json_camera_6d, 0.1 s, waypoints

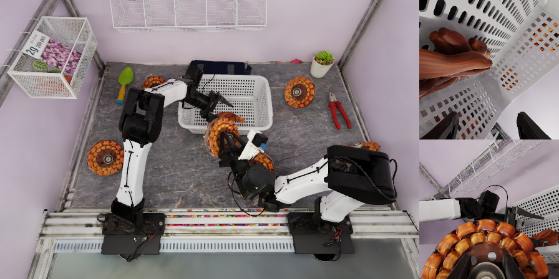R 57 -10 771, -31 -85 42, 76 4 65, 31. L 64 -104 982, 87 36 33, 46 -83 -30, 59. Camera 872, -2 -51 -86
{"right": {"position": [0.057, -0.010, 0.771], "rotation": [0.568, -0.525, -0.634, 0.761, 0.042, 0.647], "gripper": 0.031}, "left": {"position": [0.064, -0.104, 0.982], "rotation": [-0.164, -0.417, 0.894, 0.460, -0.834, -0.304], "gripper": 0.059}}

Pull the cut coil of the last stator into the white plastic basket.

{"right": {"position": [0.029, 0.011, 0.786], "rotation": [0.619, -0.600, -0.508, 0.665, 0.056, 0.744], "gripper": 0.000}, "left": {"position": [0.063, -0.105, 0.978], "rotation": [-0.178, -0.415, 0.892, 0.462, -0.836, -0.296], "gripper": 0.051}}
